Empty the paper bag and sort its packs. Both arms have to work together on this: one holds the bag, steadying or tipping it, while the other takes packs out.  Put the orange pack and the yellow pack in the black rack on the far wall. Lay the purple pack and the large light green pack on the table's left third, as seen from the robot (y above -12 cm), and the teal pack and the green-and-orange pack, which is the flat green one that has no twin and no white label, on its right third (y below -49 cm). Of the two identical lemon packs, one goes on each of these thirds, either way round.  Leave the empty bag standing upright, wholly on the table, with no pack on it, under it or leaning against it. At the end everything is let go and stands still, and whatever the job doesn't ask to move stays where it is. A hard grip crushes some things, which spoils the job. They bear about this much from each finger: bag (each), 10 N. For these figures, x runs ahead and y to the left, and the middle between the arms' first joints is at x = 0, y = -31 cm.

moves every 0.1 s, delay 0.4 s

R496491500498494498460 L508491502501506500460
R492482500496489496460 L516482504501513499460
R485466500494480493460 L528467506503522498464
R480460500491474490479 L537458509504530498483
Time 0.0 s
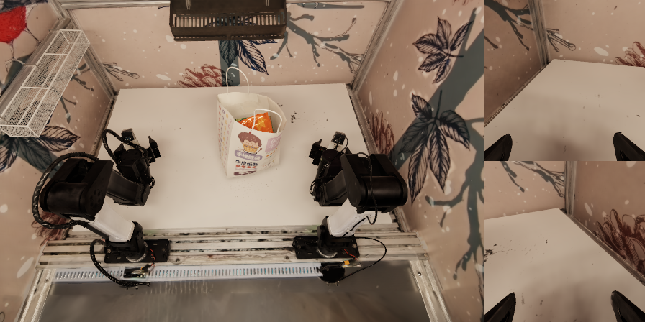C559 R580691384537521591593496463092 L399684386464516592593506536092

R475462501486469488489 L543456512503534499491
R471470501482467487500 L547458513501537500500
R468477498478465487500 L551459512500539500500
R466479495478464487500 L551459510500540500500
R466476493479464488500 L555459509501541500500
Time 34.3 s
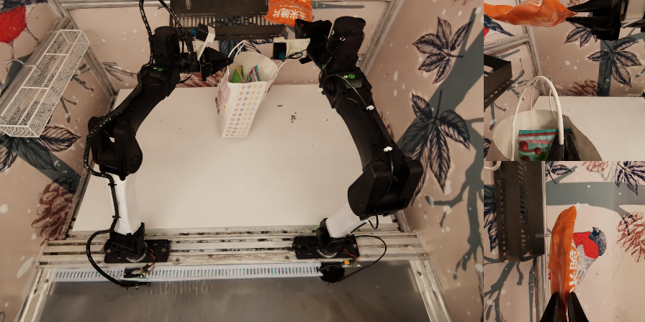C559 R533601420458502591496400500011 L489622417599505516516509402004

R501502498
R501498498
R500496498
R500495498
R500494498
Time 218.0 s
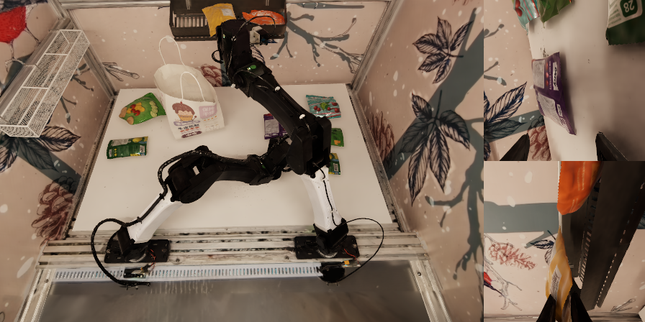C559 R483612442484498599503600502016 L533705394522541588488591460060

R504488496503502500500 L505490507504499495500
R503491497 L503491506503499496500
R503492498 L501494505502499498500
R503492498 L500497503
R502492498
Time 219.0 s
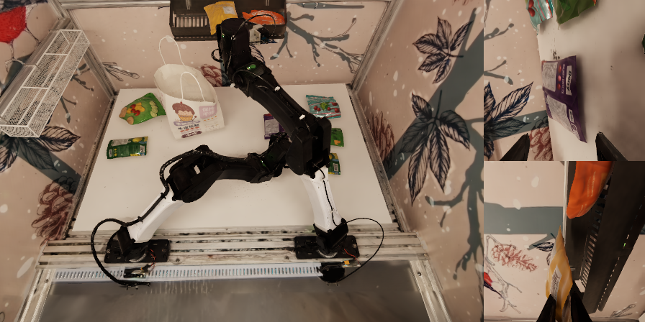C559 R484610441487497599506600504016 L534702397523537590492593464060

R501497498
R501498498
hold
hold
R499503501
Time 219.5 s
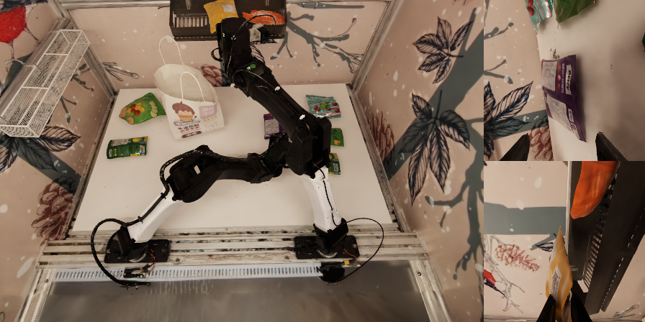C559 R484609441487496599505600505016 L534702397523537590492593464060

R499504502
R499504502
R499504501
R499504502
R499504501
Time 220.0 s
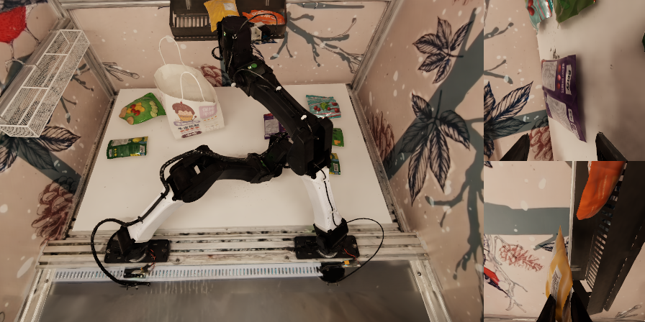C559 R485608441487495599504600506016 L534702397523537590492593464060

R497506509500500500500
R495509516502501500500
R493513526503503500500
R490523535504504500500
R490532534502504498500
R494536529500504497500
R498528520500504497500
R501515514502503499500
R502506509503502500500
R502504508502502500500
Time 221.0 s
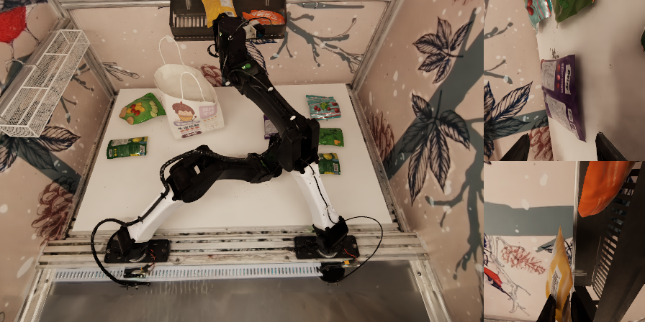C559 R481610448488489599502599511016 L534702397523537590492593464060

R502507508
R501509508
R500514508
R500514509
R499513508
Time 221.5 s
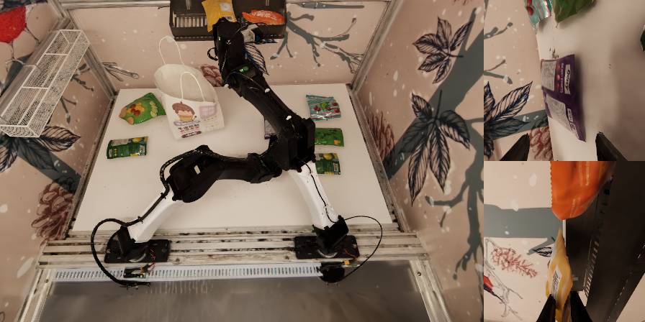C559 R481613450490488599503599512016 L534702397523537590492593464060

R499510505
R500505502
hold
hold
hold
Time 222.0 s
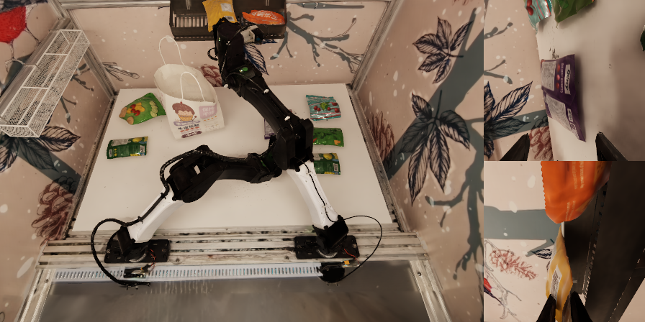C559 R481615452491488599503599512016 L534702397523537590492593464060

R500499499500500500528
R500499499500500500528
R500499499500500500515
hold
hold
hold
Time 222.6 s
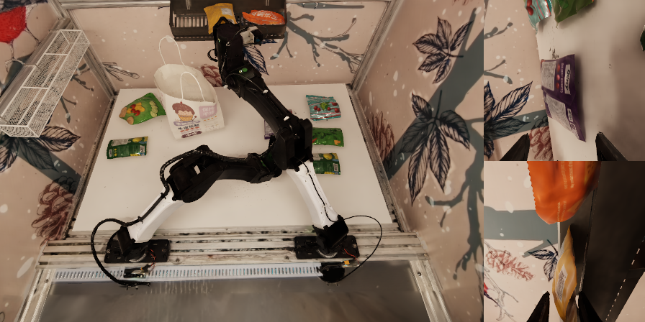C559 R481616452491489599504599512035 L534702397523537590492593464060

R501499501501500500500
R502497502502500501500
R502497505503500501500
R503497508503500500500
R503497510504500500500
R500504509
R497512508498499498500
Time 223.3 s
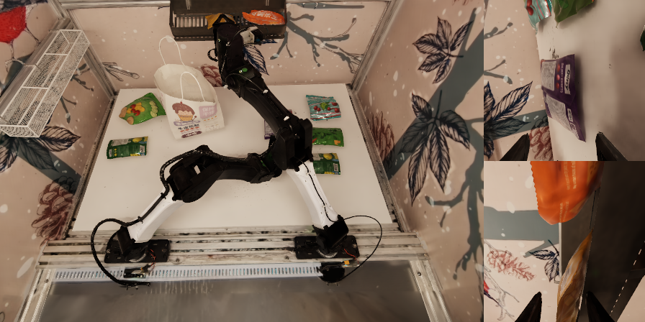C559 R481615452491488599504599512043 L534702397523537590492593464060

R494516506497498497500
R494514505497498497500
R494513504497498497500
R494512504497498498500
R494511503497498498500
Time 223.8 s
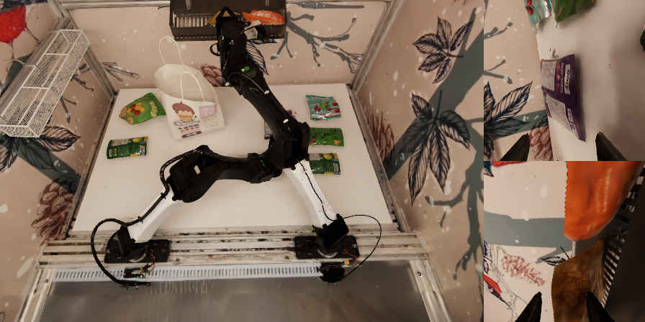C559 R484611454494481598501598519043 L534702397523537590492593464060

R496508503
R498504502
R498503501
R499503501
R499503501
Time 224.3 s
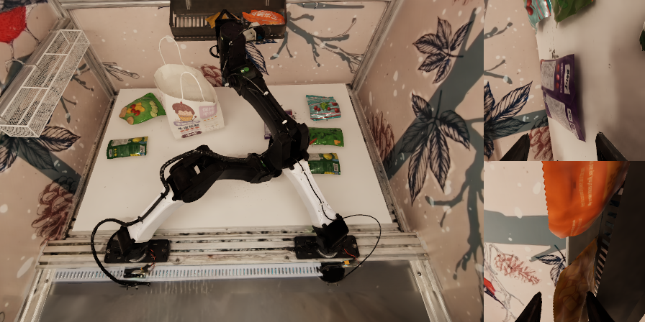C559 R483613455492483598503599517043 L534703397523537590492593464060

R499503501
R500503501
R500503501
R500503501
R500503501
R500503501
R499503501
R500502501
R500502501
R500502501
R500502501
R500502501
R499502501
R500502501500500500532 L501500502
R500502501500500500532 L502500504500499499500
R499509502498501499517 L504501507
R498516504495501497500 L506502510499499498500
R497515502494501497500 L508501513498498498500
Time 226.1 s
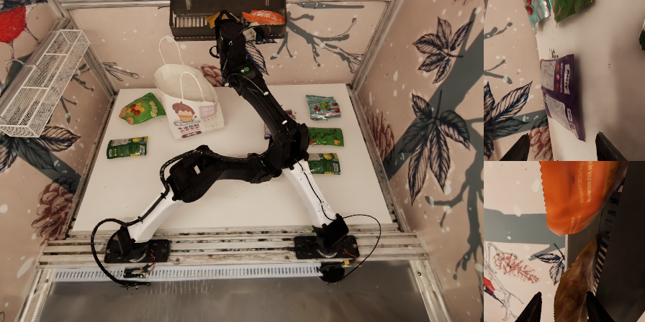C559 R483613455491483598502598517050 L534703397523537590491593464060

R498516500495501497500 L506499511498498498500
R499516497495501497500 L506499511498499498500
R502516480493501497500 L507501510498499498500
R504515463491500497500 L508502512498499498500
R508509447491500498500 L508503511498499498500
